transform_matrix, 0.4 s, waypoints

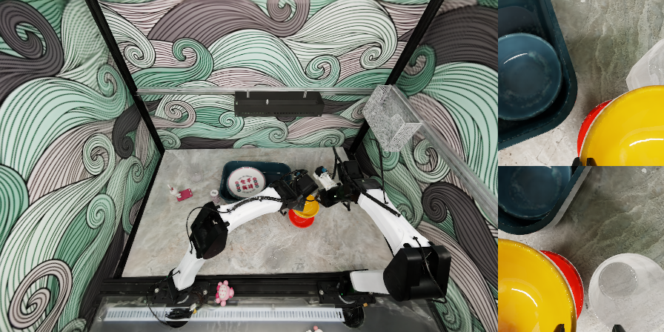R 315 -240 162, 39 28 -88, 46 -88 -7, 31. L 310 -128 154, 50 -26 -83, -38 -92 6, 6. Camera -125 53 884, 65 0 -76, 0 -100 0
right matrix: 0.794 0.463 0.394 0.315 0.378 -0.883 0.277 -0.240 0.477 -0.072 -0.876 0.162; gripper: 0.031
left matrix: 0.780 -0.382 0.496 0.310 -0.288 -0.922 -0.258 -0.128 0.556 0.058 -0.829 0.154; gripper: 0.006

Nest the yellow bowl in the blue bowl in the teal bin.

right matrix: 0.788 0.485 0.379 0.319 0.385 -0.869 0.313 -0.229 0.481 -0.101 -0.871 0.151
left matrix: 0.779 -0.384 0.496 0.310 -0.289 -0.922 -0.259 -0.128 0.557 0.059 -0.829 0.154; gripper: 0.000
